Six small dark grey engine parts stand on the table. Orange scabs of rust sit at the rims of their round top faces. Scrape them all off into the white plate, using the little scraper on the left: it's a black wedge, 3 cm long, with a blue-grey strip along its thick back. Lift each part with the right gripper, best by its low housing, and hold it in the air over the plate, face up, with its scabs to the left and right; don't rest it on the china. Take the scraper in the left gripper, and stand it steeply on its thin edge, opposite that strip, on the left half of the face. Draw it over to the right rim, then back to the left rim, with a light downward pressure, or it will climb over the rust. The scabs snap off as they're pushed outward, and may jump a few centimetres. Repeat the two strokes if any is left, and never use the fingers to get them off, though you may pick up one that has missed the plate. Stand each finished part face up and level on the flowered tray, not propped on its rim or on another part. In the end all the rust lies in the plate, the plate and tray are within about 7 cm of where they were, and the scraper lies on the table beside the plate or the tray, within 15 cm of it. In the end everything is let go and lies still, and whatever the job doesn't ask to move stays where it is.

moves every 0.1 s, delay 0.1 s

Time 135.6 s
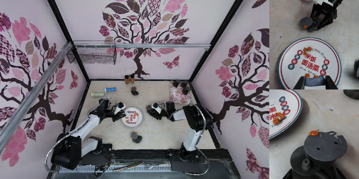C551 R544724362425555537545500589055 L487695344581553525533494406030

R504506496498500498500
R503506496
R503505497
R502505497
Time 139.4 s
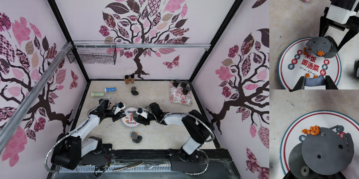C551 R513714342421560514522506597055 L487695344581553525533494406030

R492504512504505501490
R495504509503505500490
R496505508503504499490
R497505507503504499490
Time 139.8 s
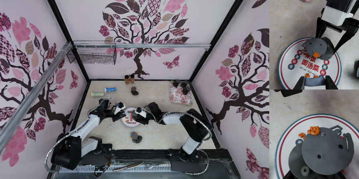C551 R511714343421559516523505597055 L487695344581553525533494406030

R497505508503504499490
R497505507503504499490
R498504506502503499490
R499502505
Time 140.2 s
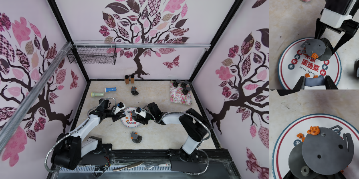C551 R510714344422560518524503597055 L487695344581553525533494406030

R500500504
R499499502
R499500501
hold
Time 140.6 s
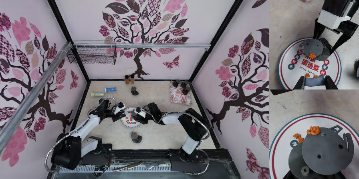C551 R510715345422560520526502596055 L487695344581553525533494406030

hold
hold
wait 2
L514497505500500499490
L527495510
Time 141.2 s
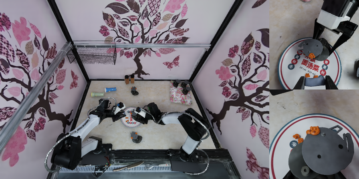C551 R510715346422560520526502596055 L487695344581554525533494406030

L537495518
L539493527502498498490
L534492534505496498490
L531493533506496497490
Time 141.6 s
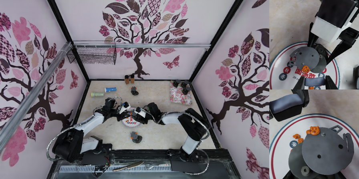C551 R510715346422560520526502596055 L497697345581556520531490405029

L523497527506497497490
L518501521506498497490
L512501516506498496490
L509503512506499496490
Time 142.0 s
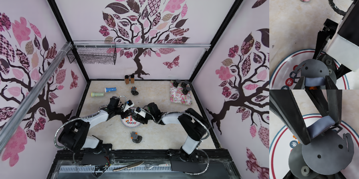C551 R510715346422560520526502596055 L502699351580555523533491406030

L505506507503500501490
L503510503500500507490
L497508499499501508490
L491507495499501508490
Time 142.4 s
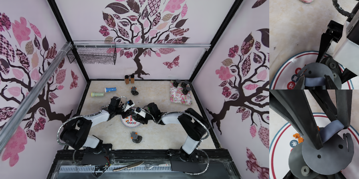C551 R510715345423560520526502596055 L503701352580555524534493406030

R500498500 L481509489498497509490
R500497501 L474512484496493512490
R501497503 L468515481495489514490
R503499504 L465520479493488515490
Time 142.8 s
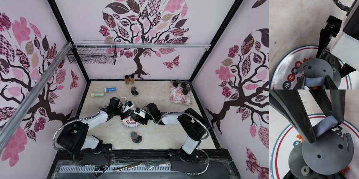C551 R509715344421559517523503597055 L500700349577559526535495407030

R507502507501504499490 L461527478490485517490
R510506508500506497490 L456534477487483520490
R514509510499508495490 L460526482489490513490
R515509511499508495490 L468515488492498504490
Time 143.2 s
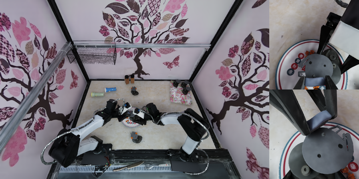C551 R507713343419557515520502598055 L493699345570563533544498410029

R507506502499504497490 L485492496500508493490
R500504492 L500475498507516485490
R498503489498497500490 L507472497508517484490
R497501490498497501490 L510472497508516486490
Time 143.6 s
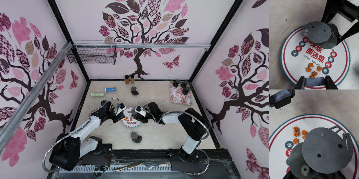C551 R511715347423560522529501596055 L484701344571564531545493411030

R497499493499497501490 L511478498507513490490
R497497496 L510482499506510493490
R497497497 L508488500504507495490
R498497498 L506490501503505497490
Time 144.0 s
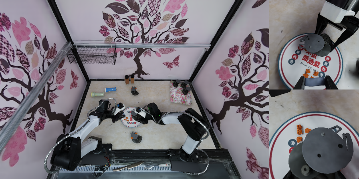C551 R511716346423560521528502596055 L485697343578556527537493407030

R498497499 L505491503503503497490
R499497500 L504491503503503498490
R499497501 L504493503502502498490
R499498501 L503494503
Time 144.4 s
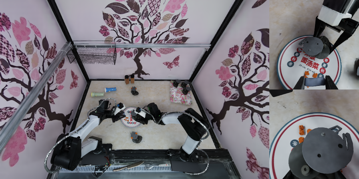C551 R510715345422560519526503596055 L486696343580554525534493406030

R500498501 L501497501
R500498501
R500498501
hold
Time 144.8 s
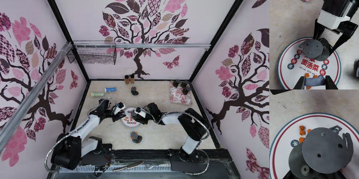C551 R510715345422560519526503596055 L487695344581553525533494406030

hold
hold
R517487501501508500490
R533475502501516500490
R548475514501524500490
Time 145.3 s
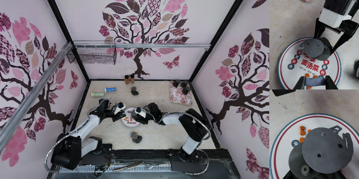C551 R512713344422559521527502596055 L487695344581553525533494406030

R554485530500529500490
R561502546498534498490
R566513550496537497490
R568511552497538498490
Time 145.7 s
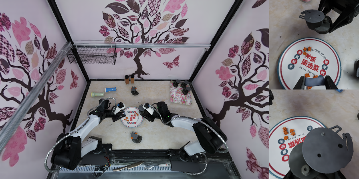C551 R527705352429557541551501586055 L487695344581553525533494406030

R568504554499539499490
R567500556501539500490
R567498558502539500490
R567497560503539500490
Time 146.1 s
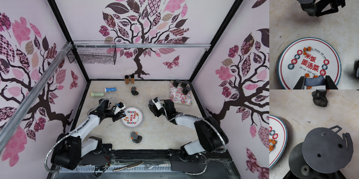C551 R547707366449560562578502563055 L487695344581553525533494406030

R568496564504540500490
R570493565505540500490
R571492564505541500490
R573492563505541499490
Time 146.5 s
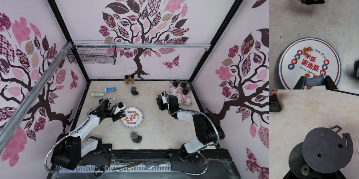C551 R566708382473561575595502532055 L487695344581553525533494406030

R574493561505541499490
R576495558504542499490
R578498554503543499490
R578502551501543499490
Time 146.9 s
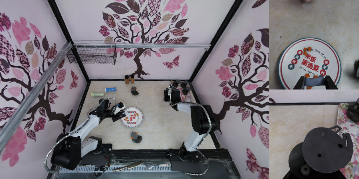C551 R584705401501558582600502498055 L487695344581553525533494406030

R579505548501543498490
R572515541500538498490
R565525534499533498490
R550535521498525498490
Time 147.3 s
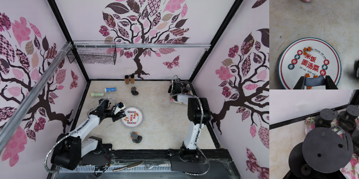C551 R603705419527556578594503465055 L487695344581553525533494406030

R537539513498518497490
R526534506499512497490
R522526507501510497490
R520513509504509496490
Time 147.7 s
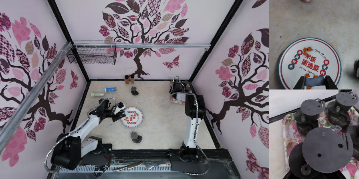C551 R611718422535561571589501455055 L487695344581553525533494406030

R518504511506508496490
R517497510506508496490
R517496508505508496490
R517497507505508496490
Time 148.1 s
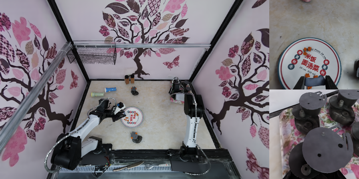C551 R611720423535560571589501455055 L487695344581553525533494406030

R517500505504508496490
R517501504503508496490
R517502503503508496490
R515501502503508497490
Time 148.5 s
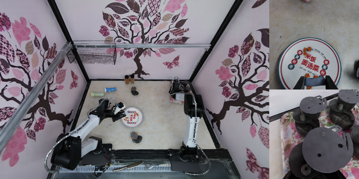C551 R611720424537559572589501454055 L487695344581553525533494406030

R512499500502506498490
R507497501502504498490
R503496501
R500497501
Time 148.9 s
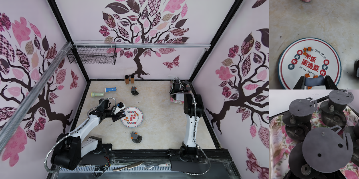C551 R615720425542557571586500449055 L487694344581553525533494406030

hold
R498502499
R499502499
R499502499
R499502499
R499502499
R499502499
R499502499
R499502499
R499502499
R499502499
R498502499
R499502499
R499502499
R499505499
R499508499
R500508499
R500511500
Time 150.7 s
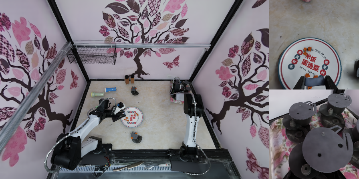C551 R615720425543556571586500448055 L487695344581553525533494406030

R500511500
R500508501
R500507502
R500506502
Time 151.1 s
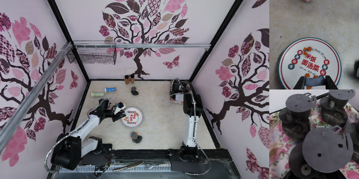C551 R615724424543558570586499448055 L487695344581553525533494406030

R500505502
R500506502
R500507501
R500507501
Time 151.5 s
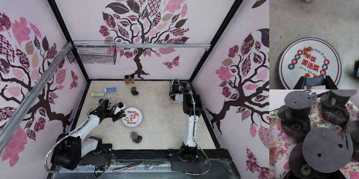C551 R615725425543557570586500448055 L487695344581553525533494406030

R500509500
R500512499
R500513499
R500500500500500500490
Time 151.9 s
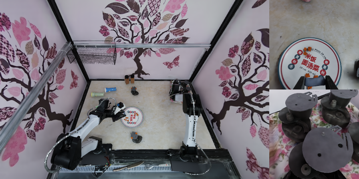C551 R615725426543555572586501448055 L487695344581553525533494406030

R500500500
hold
hold
R500501499500500500514
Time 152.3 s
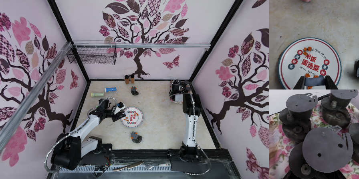C551 R615725426543555572586501448055 L487695344581553525533494406030

R500501499500500500513
R500501499499500500510
R500504497
R500506496497500500500
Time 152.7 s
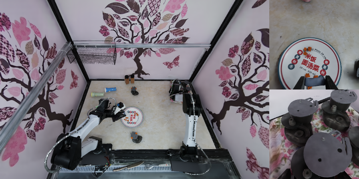C551 R615723427543553573586503448066 L487695344581553525533494406030

R500508495496500500500
R497499490496500500500
R494490485497500500500
R490475479
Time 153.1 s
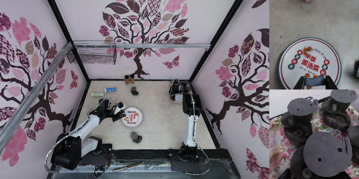C551 R615724426543554572586502448066 L487695344581553525533494406030

R487461476
R475452474500497500500
R466452472500494500500
R452473476498485500500
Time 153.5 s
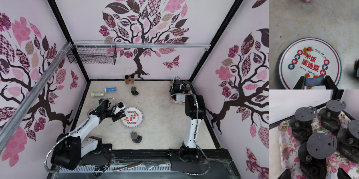C551 R611711420542553574587501450066 L487695344581553525533494406030

R443493483497478500500
R435510489495471499500
R430515493495467499500
R426508496498465499500
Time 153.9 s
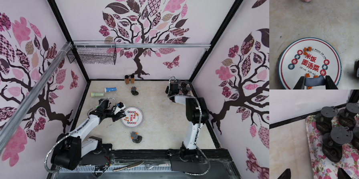C551 R595707416527555579595501468066 L487695344581553525533494406030

R424500498500464500500
R423498497501463500500
R423499496501462500500
R424500496501462500500
